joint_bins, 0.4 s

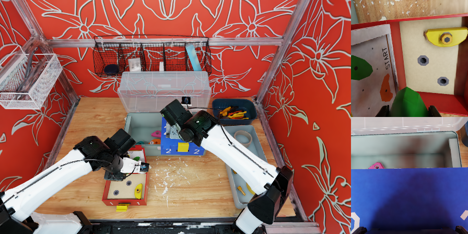R joints 47 92 98 -65 26 40, 319 -82 273, 64 3 -77, -2 -100 -5, 80. L joints -41 74 68 -71 -7 54, 198 156 163, 23 -4 -97, -97 8 -23, 39. Camera -132 -56 877, 64 1 -76, 0 -100 -1

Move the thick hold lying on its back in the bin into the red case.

152 97 97 122 136 150 178 127 134 104 155 129 129 67
